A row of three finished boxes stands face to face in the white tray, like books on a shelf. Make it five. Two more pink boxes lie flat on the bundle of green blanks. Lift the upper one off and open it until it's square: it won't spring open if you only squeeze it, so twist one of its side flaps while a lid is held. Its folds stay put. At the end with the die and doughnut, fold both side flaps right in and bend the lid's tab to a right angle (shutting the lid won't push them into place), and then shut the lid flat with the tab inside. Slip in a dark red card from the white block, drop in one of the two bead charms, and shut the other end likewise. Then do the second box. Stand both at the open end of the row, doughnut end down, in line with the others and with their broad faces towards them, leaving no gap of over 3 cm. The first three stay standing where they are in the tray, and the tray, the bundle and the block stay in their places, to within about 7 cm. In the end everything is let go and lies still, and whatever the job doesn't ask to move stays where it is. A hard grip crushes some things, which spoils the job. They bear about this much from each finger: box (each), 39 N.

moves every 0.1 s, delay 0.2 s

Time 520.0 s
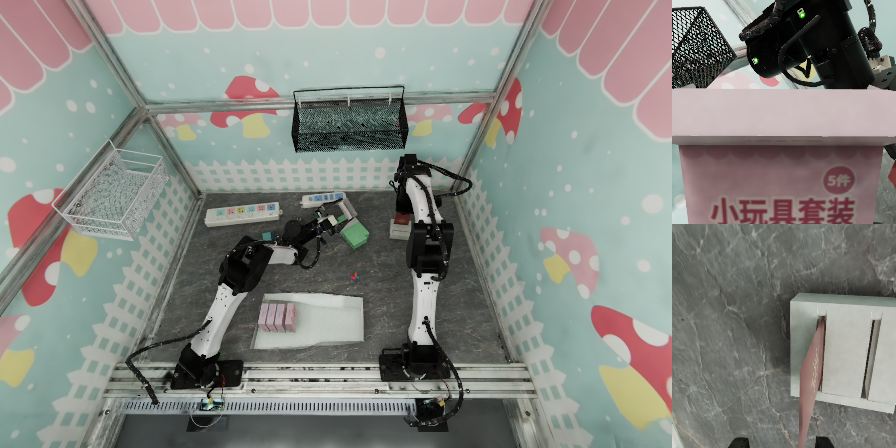C553 R559703418509596526484527405028 L507683405586465537551562441064

R500518495496500503500
R500519496496500503500
R500517495496500503500
R500514495496500502500
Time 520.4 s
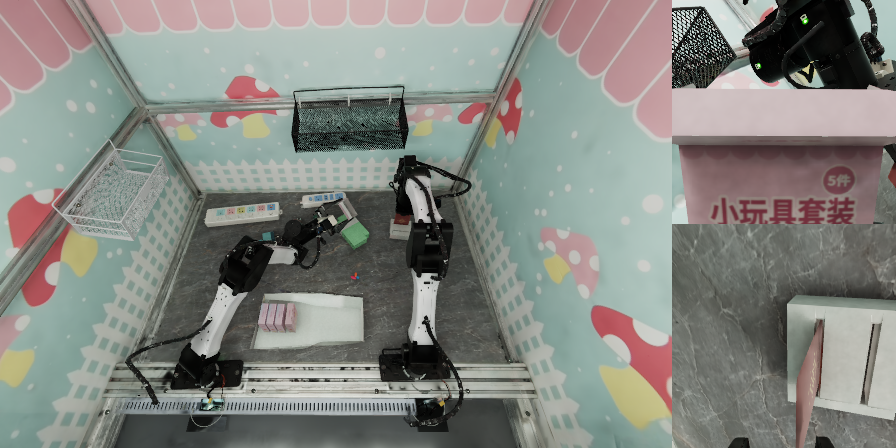C553 R559705418508596526485527405028 L507683405586465537551562441064

R500512493496500502500
R500510493497500502500
R500510493497501502500
R500509493496501502500
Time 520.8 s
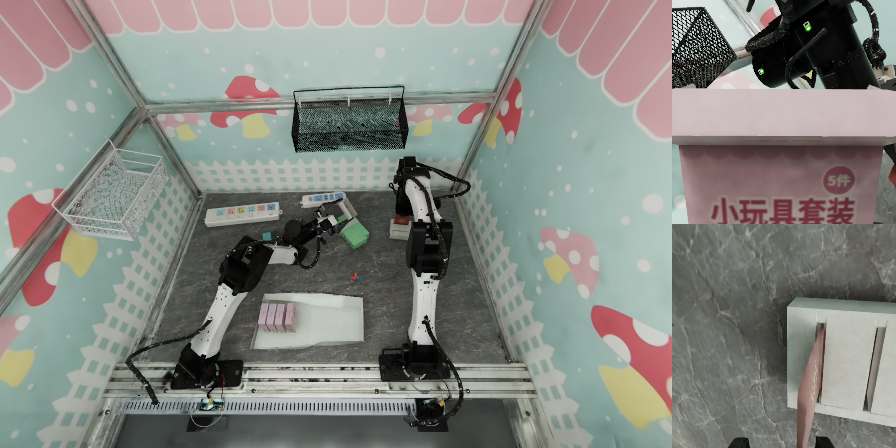C553 R559707418508596526485527405028 L507683405586465537551562441064

R500504495498501502500
R500502496
R500502496
R499500497
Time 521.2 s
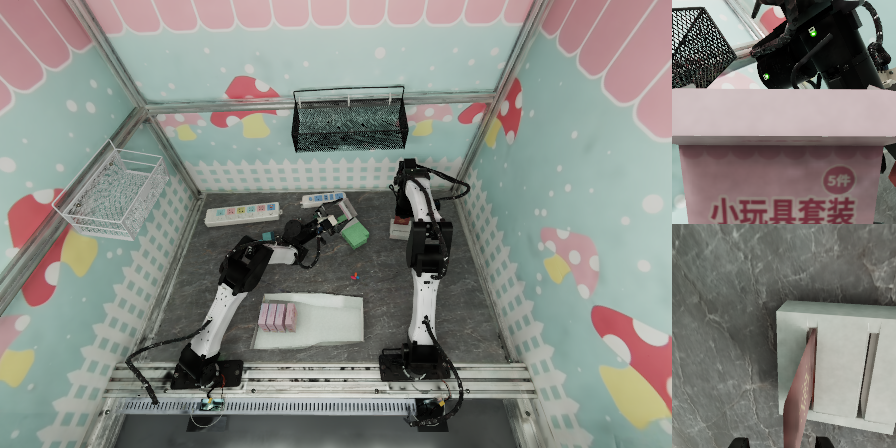C553 R560709417507597524485525404028 L507683405586465537551562441064

R499498499
R499497500
R500497500
R500497500
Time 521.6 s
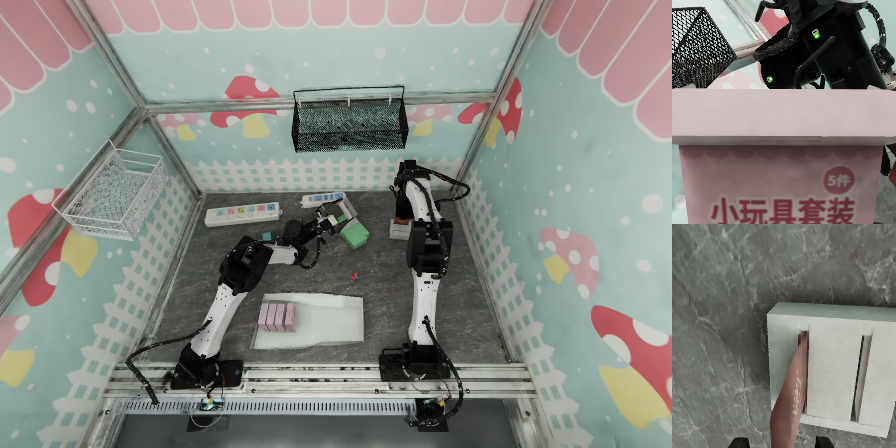C553 R559710417507597522484523404028 L507683405586465537551562441064

R500497500
R500497500
R500498500
R500497500
R500497500
R500497500
R500497500
R500498500
R500498500
R500498500
R500498500
R500498500500500500495
R500498500500500500495
R500498500500500500493
R500498501500500500493
R500498501501500500493
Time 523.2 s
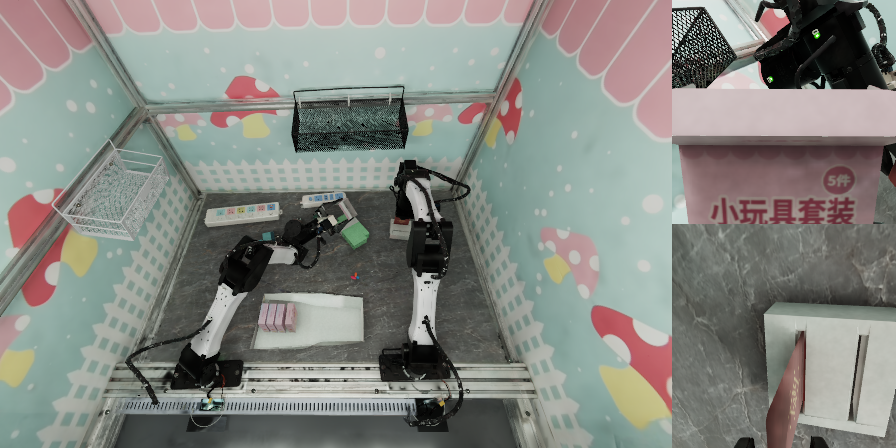C553 R559710416507597522484523404023 L507683405586465537551562441064

R500497501501500500493
R500497502501500500493
R500498502501500500494
R500498502501500500495
